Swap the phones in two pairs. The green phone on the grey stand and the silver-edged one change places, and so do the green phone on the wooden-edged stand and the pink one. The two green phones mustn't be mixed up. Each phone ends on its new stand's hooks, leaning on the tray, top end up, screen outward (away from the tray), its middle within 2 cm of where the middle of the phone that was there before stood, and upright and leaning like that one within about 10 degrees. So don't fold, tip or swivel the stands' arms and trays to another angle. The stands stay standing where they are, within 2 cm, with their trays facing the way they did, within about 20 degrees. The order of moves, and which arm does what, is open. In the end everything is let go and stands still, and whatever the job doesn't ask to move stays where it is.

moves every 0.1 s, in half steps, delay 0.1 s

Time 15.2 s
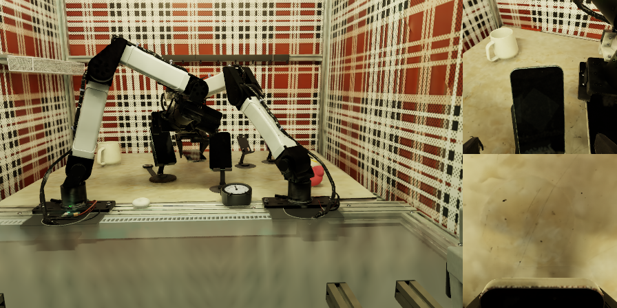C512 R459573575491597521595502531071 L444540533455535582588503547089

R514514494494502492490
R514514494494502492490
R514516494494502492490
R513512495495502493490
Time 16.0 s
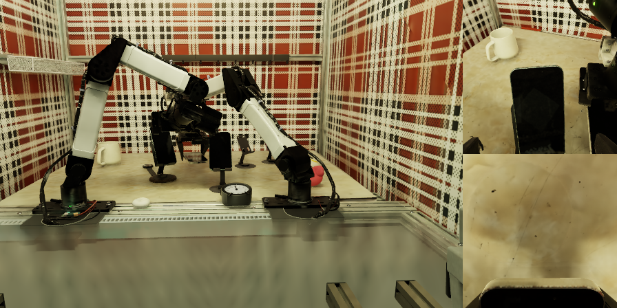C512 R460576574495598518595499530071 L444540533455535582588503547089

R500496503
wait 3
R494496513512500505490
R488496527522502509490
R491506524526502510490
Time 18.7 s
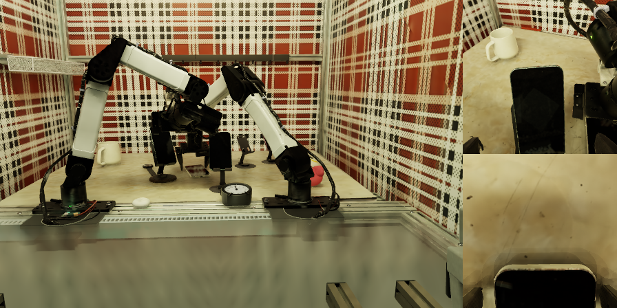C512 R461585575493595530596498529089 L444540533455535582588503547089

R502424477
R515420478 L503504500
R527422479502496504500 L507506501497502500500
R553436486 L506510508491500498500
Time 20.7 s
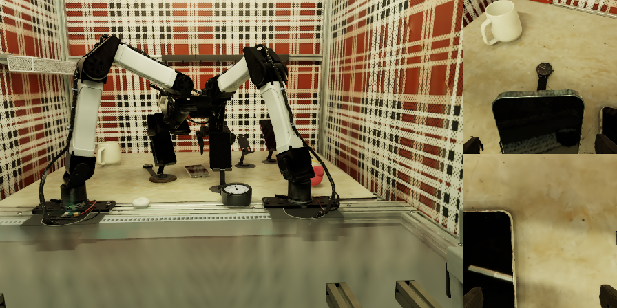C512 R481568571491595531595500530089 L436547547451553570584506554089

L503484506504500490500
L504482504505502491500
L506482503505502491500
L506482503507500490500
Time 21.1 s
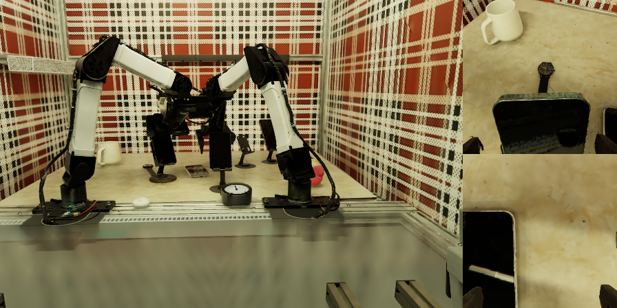C512 R481568571490595531595500531089 L436547547452553570584506554089

L506482503507500490500
L503484503505500491500
L503488503504500493500
L503494503
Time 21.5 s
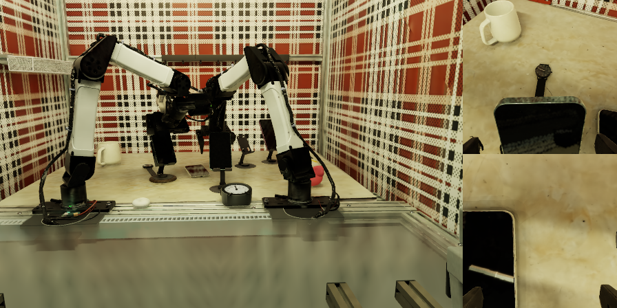C512 R481568571490595531595500531089 L436545547454553571584501554089

hold
hold
hold
L501506511
L498512523500502500500
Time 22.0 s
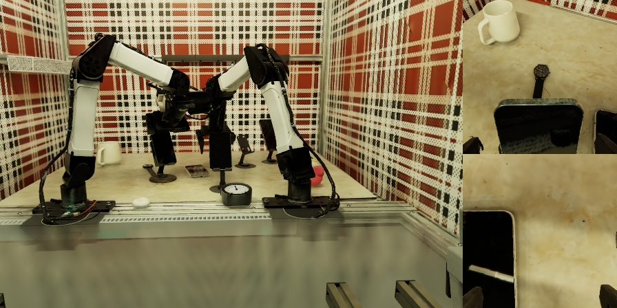C512 R481568571490595531595500531089 L436545548454553571584500554089

L494518527
L490522526
L484524521
L482522519499502501500
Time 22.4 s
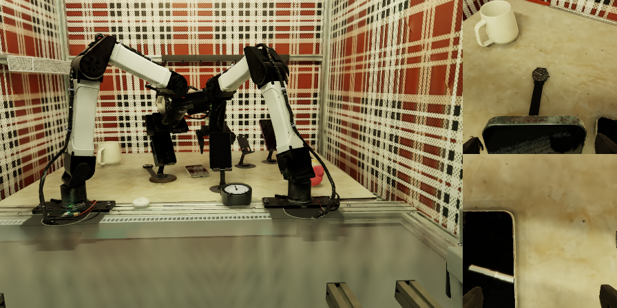C512 R481568571490595531595500531089 L434548552454553571584501554089

L489514512
L497506506
L504502501501502499467
L501502499500500500467
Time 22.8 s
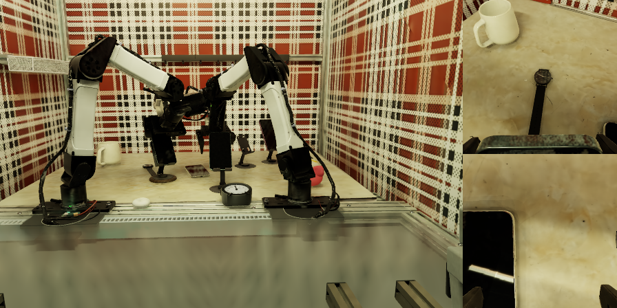C512 R481568571490595531595500531089 L432549553454554571584502554074

L500502497500500500482
L500502497500500500486
L500502497500500500486
L500502497500500500486
L500490497
L500478497
L503456494
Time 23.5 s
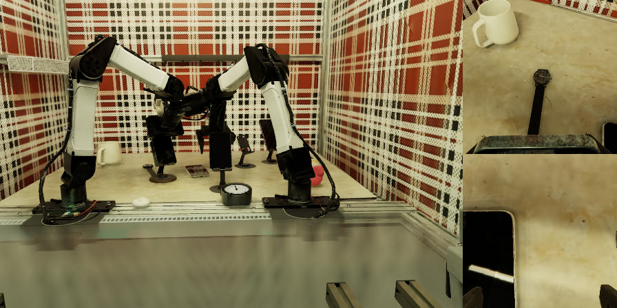C512 R481568571490595531595500531089 L432549553454554570584503554071

L505432494
L512412478499502499490
L512404460496504499490
L509418451493504502490
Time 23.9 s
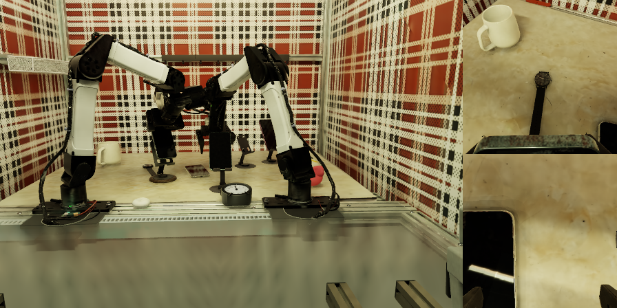C512 R481568571490595531595500531089 L435539550456556570585502552071

R500500500501502499500 L504420452489508501490
R501500501 L501418457486510498490
R501500501503504500500 L503420462486510495490
R507486490506508500500 L504428471492514490490
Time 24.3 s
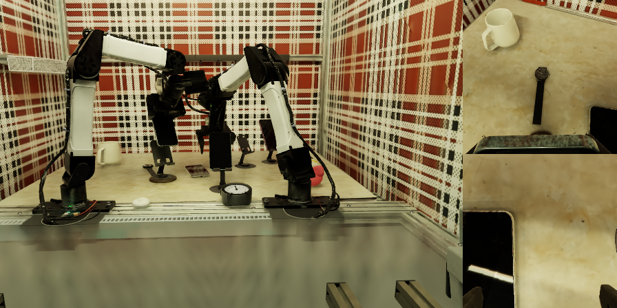C512 R481568571491595531595500530089 L436529545460561568587502549071

R509472478508510500500 L506446478498518490490
R514450461513514501500 L501482490500520494490
R512434451517514502500 L500506500503520497490
R510436444517514502500 L502526507503518500490
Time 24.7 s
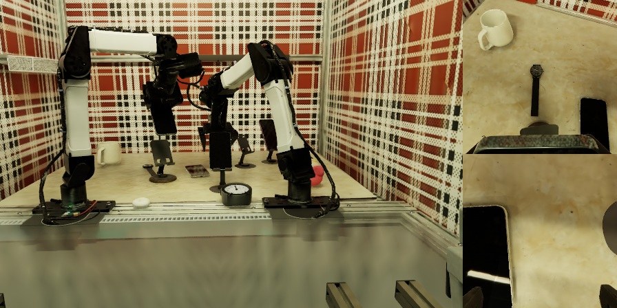C512 R484561565492592538597499524089 L435526542468564570591500541071

R514438443516514501500 L499538510504516498490
R519444441514516499500 L491540513506514497490
R524448438513516498500 L478542512506514497490
R519464452508514497500 L488522513507510495490
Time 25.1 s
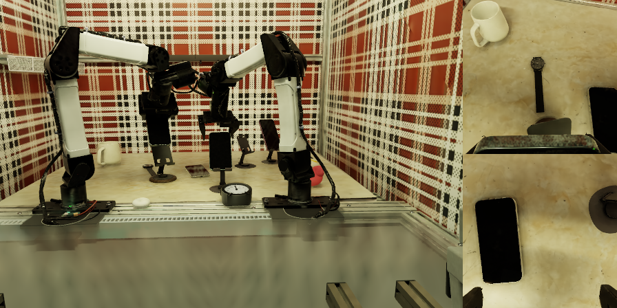C512 R485551557492588546598499520089 L431535541471565571594504535071

R522462452511514497500 L495512514508510497490
R523462448513516498500 L501508514508508497490
R525456437514518497500 L491516510506506497490
R522462452513516498500 L493508510506504497490
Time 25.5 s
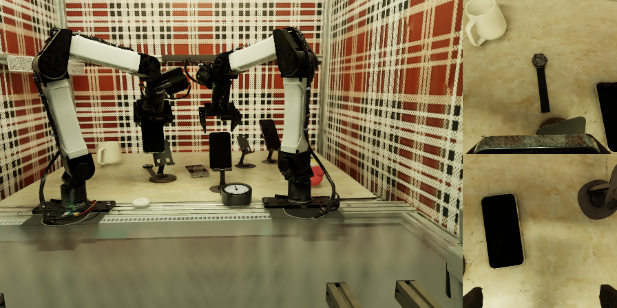C512 R487543548493585552599499515089 L428539540474565572595504531071

R523466451513518498500 L501496511507502495490
R526476442514520497500 L509488514507502495490
R525476425515520498500 L509488514507500495490
R523480445513516498500 L506488511507500495490
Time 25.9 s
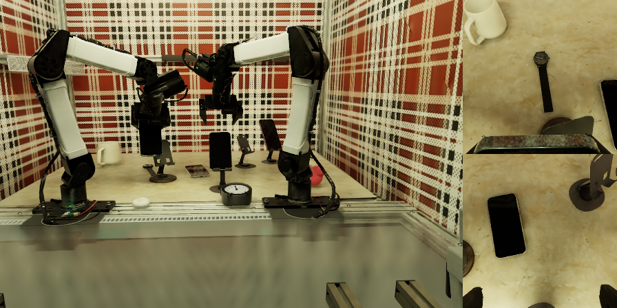C512 R488536537494580560600501510089 L428540541475565572595504530071

R523486445513516498500 L506488511507500495490
R517496437514514497500 L505490510506498497490
R512500422514510497500 L502490507
R502502423517504499500 L499492504
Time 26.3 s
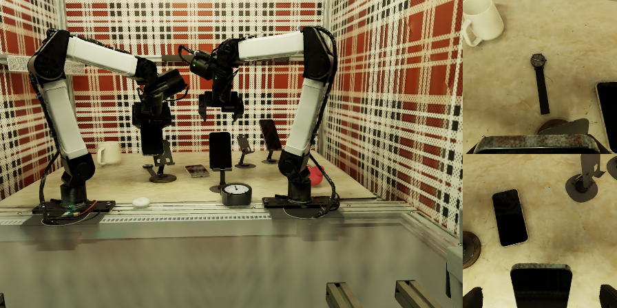C512 R488534527493577564600502508089 L429540541476564573595502530071

R499506436517504502500 L499492504
R496520472514504499500 L499492504
R493530505511504499500 L500492503
R500536533508506500500 L500492503
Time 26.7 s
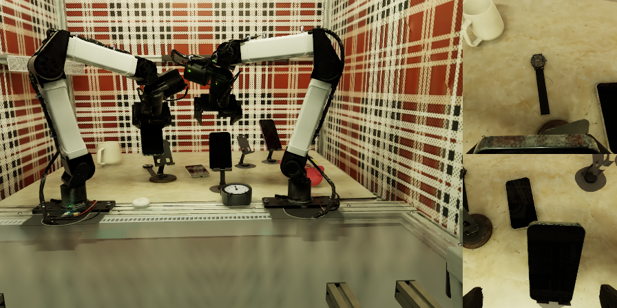C512 R487536518491573568599503511089 L428540542476564573595502530071

R500534541507506498500 L500494503
R499528540507504498500 L500496503
R493520531507500498500
R493518523
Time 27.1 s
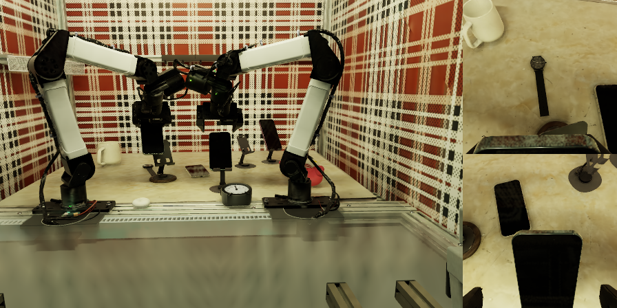C512 R488542524494572569600503506089 L429539542476563574595502530071

R495516520
R498516517501498496500
R499516516
R499516513500498494500
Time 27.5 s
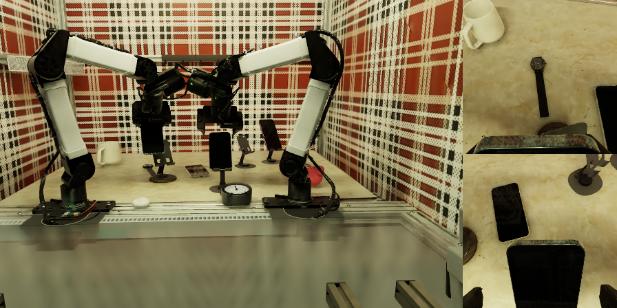C512 R488544526494571570600503505089 L429539542476563574595502530071

R499520513498498493500
R499520510498498493500
R499518507498498493500
R496516502498498493500
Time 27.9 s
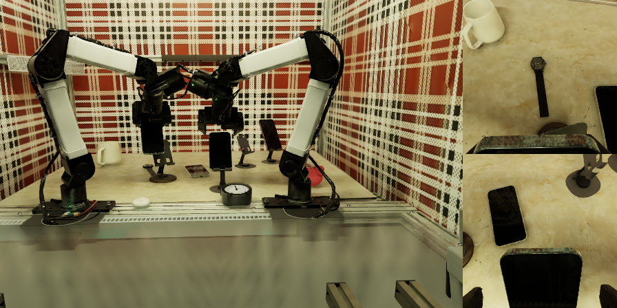C512 R489545528495571570600502505089 L429539542475563574595502530071

R496514502498496493500
R496514502500498494500
R496514502500498494500
R496514502498498493500
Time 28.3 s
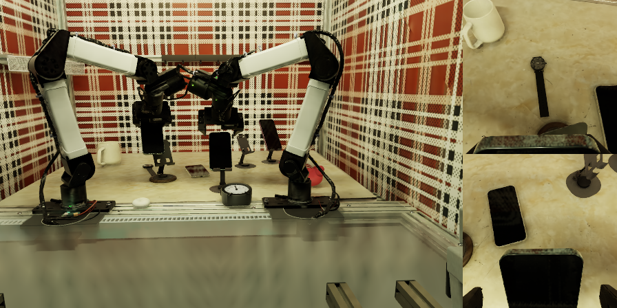C512 R489546528495571570600501505089 L429539542475563574595502530071

R497508500
hold
hold
hold
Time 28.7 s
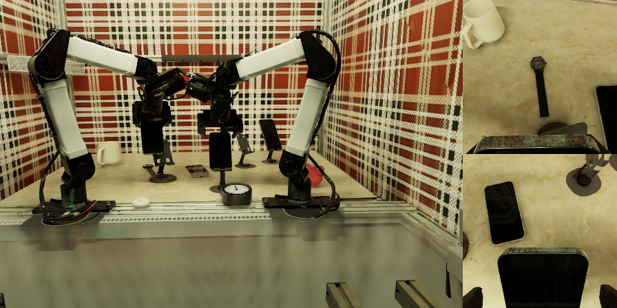C512 R489547528496572570600499506089 L429539542475563574595502530071

hold
R496502507500500503500
R495506514500498503500
R495512520
R495520520
R494524519
R492524517
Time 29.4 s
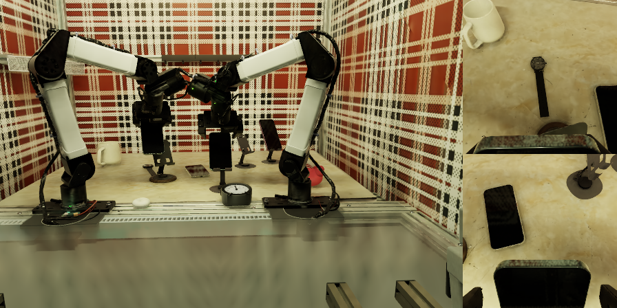C512 R489549532496571570600500506089 L429539542475563574595502530071

R495524517
R498524517499500501500
R498516511
R496510507
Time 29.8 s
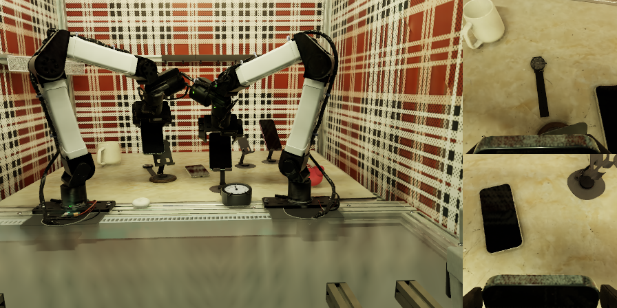C512 R489552534497572570600499506089 L429539542475563574595502530071

R496506502499500501467
R499504501499500501467
R499504501499500501482
R499504501499500501486
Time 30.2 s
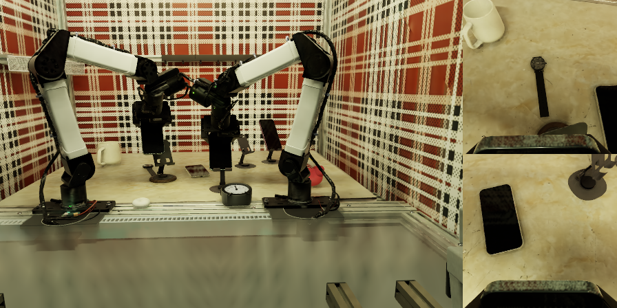C512 R489552534496572570600500506071 L429539542475563574595502530071

R499494504500500500486
R499482507500500500486
R499462510
R499440513
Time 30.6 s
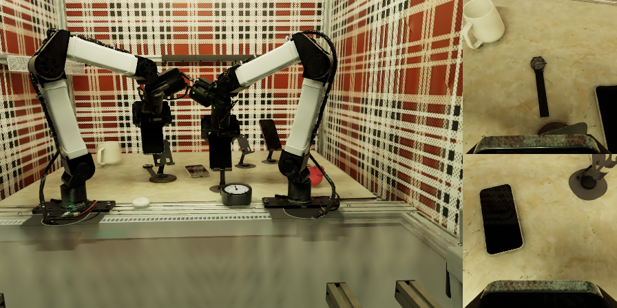C512 R489551535497573568600499506071 L429539542475563574595502530071

R499424501
R501420487504498501490
R514416488503486497490 L497502497
R525406496504476496490 L494502495499498501490
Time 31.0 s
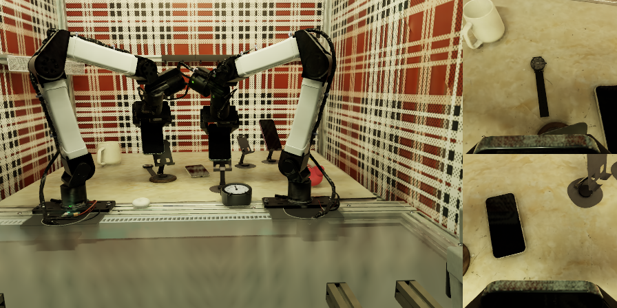C512 R488543535496573568600499508071 L429539542475563574595502530071

R523416502506478497490 L494502495
R523408513509476502490 L502502489
R521410519509474502490 L511502483497500500490
R524400527510470504490 L519500479
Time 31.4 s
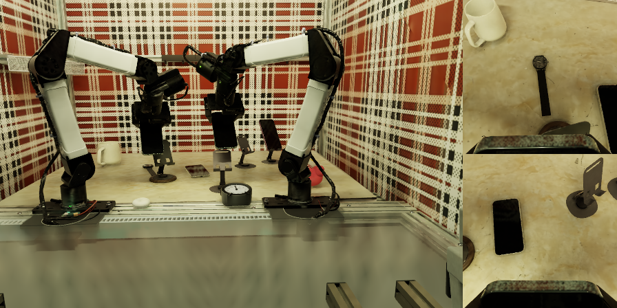C512 R493532537489573568598497519071 L429539541474564572595502532071

R514412518512476505490 L516498482
R515412522515472508490 L527498476497502500490
R523418529516472509490 L538498470496504499490
R530410541519470512490 L554496462494506500490
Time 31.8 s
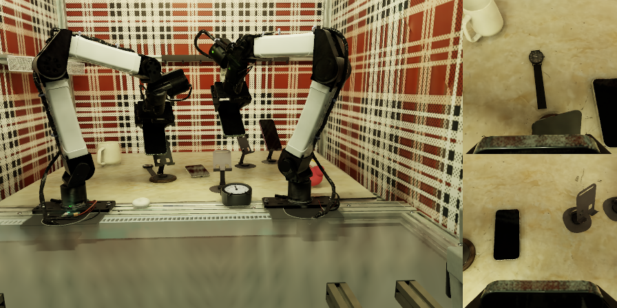C512 R499524542483572567596497527071 L435539538477565572596502529071

R516410533522474515490 L538498467
R507420534526468516490 L541500464496504502490
R507434539529464519490 L548500457496506502490
R518444549532462518490 L564498450493508502490
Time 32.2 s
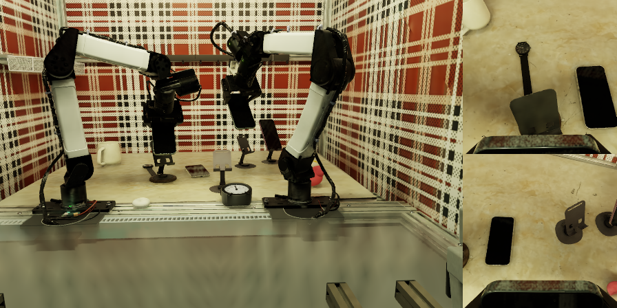C512 R505519549474567569593499536071 L444538532481567572597501525071

R521466554533458517490 L568498449493510502490
R508480553533452517490 L566498449493508502490
R502486554536448517490 L561502448493508502490
R497490554536448517490 L561504445492508503490
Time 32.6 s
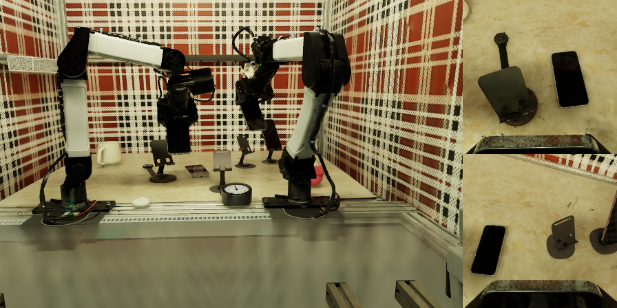C512 R514524558463562569589502547071 L458537526487568572598499519071

R497496557536446514490 L560508444492508503490
R496504558535448513490 L561510442490508505490
R488488540532458510490 L536512457490506505490
R487492535529462510490 L533512457492506506490
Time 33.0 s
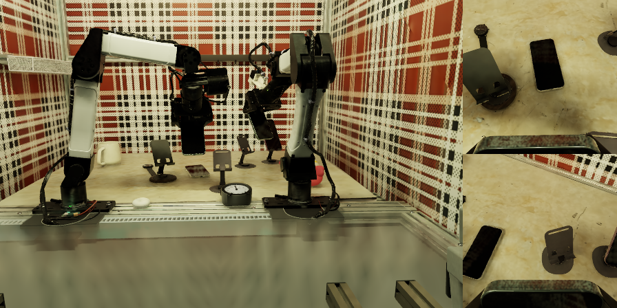C512 R518532566450557565580503560071 L469537519491569572599498514071

R495496536527464509490 L533512457492506506490
R505514545523466507490 L550512451493510505490
R507516536519472506490 L543516456493510505490
R503514535519474506490 L536518460492508506490
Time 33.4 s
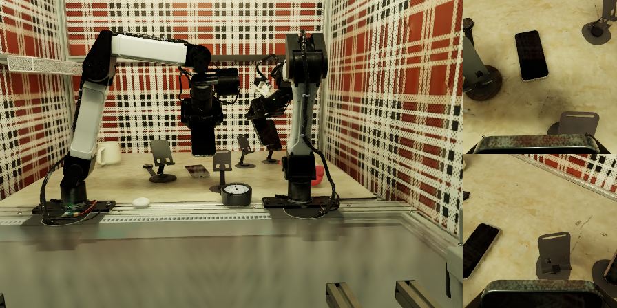C512 R522540572442554561574503567071 L478537514495569572600497509071

R497506533519474506490 L533516467492506506490
R499504537519476506490 L533516470493506505490
R497496530517480505490 L521516471493506505490
R489480530520484505490 L511522483495506506490
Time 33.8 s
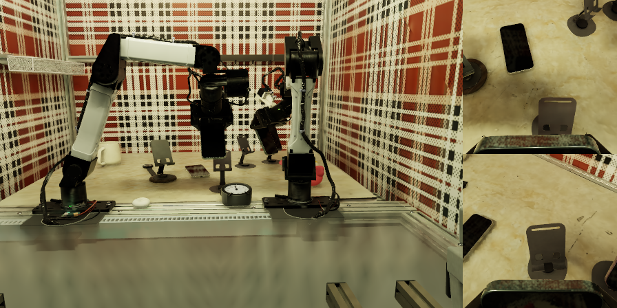C512 R524548576438555556570505572071 L484538512497570572600496507071

R483466533522486506490 L505524491495504506490
R480464533522488506490 L506524497495504506490
R479466529519490506490 L500530500495504506490
R474464522516490506490 L494530500495504509490
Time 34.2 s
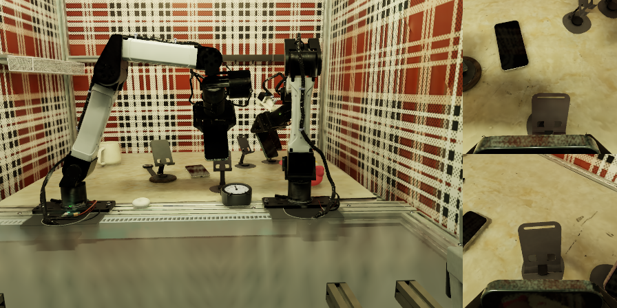C512 R524550579437553557568503573071 L485539511499570572600495506071

R471466520514490505490 L487532505493502510490
R470468518513490506490 L483530506495502512490
R470470518512490505490 L483530506495502512490
R474470520512492505490 L483528504495502512490
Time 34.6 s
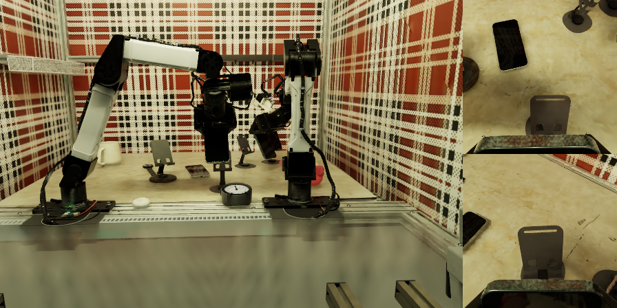C512 R521551580436553555567503575071 L485542513498570571600496507071

R478466518512494505490 L486520501495502509490
R482462516513494506490 L487516499495502509490
R485460516512496505490 L487516496495502509490
R487462515510496507490 L486516495495502509490
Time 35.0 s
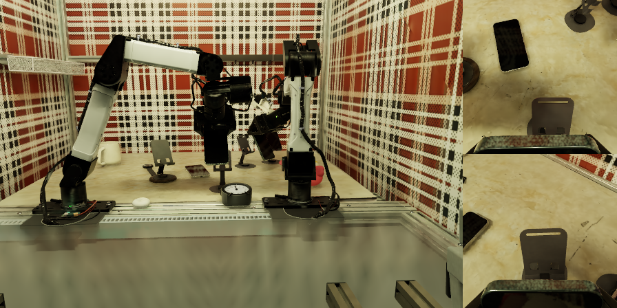C512 R520551580435553555566502575071 L485542514498570571600496507071

R487462515510496507490 L486516495495502509490
R487462515510496507490 L486516495495502509490
R488466510510496507490 L488512495495502506490
R490478505506496505490 L491506498
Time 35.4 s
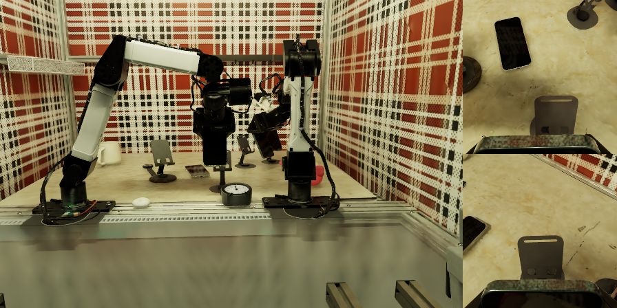C512 R519548582434550557566501575071 L484544513496571570600500506071

R493488499 L496500499
R496494499 L497496500
R496496499 L499494499
L499494499
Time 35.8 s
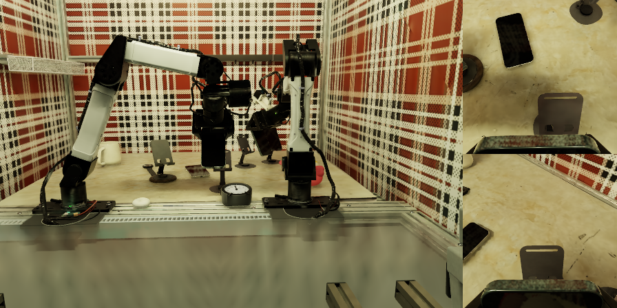C512 R519547582433548556565501576071 L483545513495572570600501506071

L499494499
L499494499
L499494499
L499494499
hold
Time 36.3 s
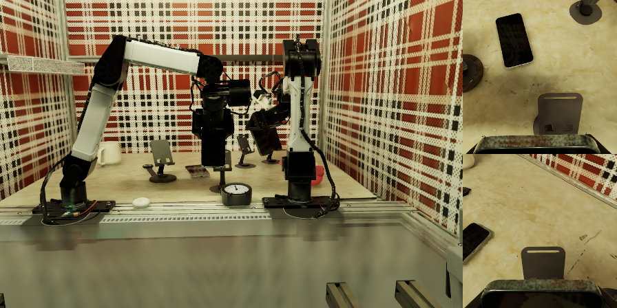C512 R518547582433548556565501576071 L483544513496572570600500506071

hold
hold
hold
R494494513500504500490 L512500519503504500490
R484488526500506500490 L524498539506506500490
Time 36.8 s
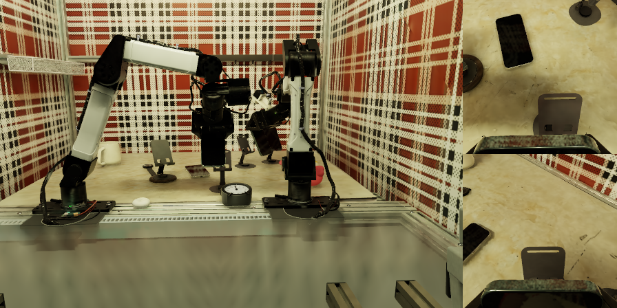C512 R518546582432548556565502576071 L483544514496572570600500505071

R465480544 L528500567506506500490
R453480557501506501490 L529500589507502501490
R459490554500506500490 L529502584507502501490
R457494556500506500490 L536508585506502500490
